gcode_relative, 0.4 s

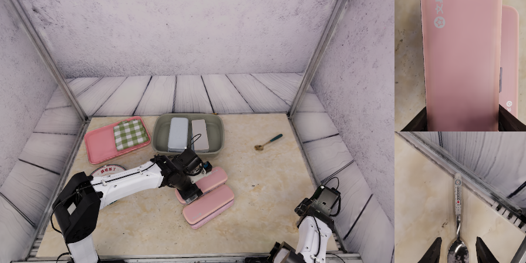R 165 -475 69, 34 -45 -83, -80 -60 1, 39. L 259 -29 100, 17 -31 -93, -86 -51 1, 74. Camera -120 -50 890, 65 0 -76, -2 -100 -1

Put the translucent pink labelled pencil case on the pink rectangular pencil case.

T1 G91 G1 X23.9 Y-24.4 Z-20.6 A-0.2 B-0.1 C1.5 S38.2
T2 G91 G1 X-19.9 Y-9.2 Z-1.9 A-0.1 B-0.2 C0.0 S33.3
